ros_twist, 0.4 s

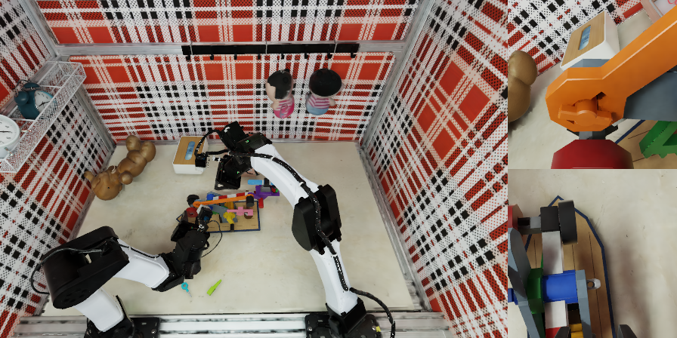R 391 48 180, 8 56 -83, 100 -7 5, 29. L 312 140 108, 97 16 -21, 1 -82 -57, 40. Camera -133 -64 879, 64 0 -77, -1 -100 -1

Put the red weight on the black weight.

right_twist: {linear: {x: 0.000, y: 0.000, z: 0.000}, angular: {x: 0.00, y: 0.00, z: 0.00}}
right_gripper: {position: 0.029}
left_twist: {linear: {x: 0.010, y: 0.000, z: 0.000}, angular: {x: 0.00, y: 0.00, z: 0.00}}
left_gripper: {position: 0.000}
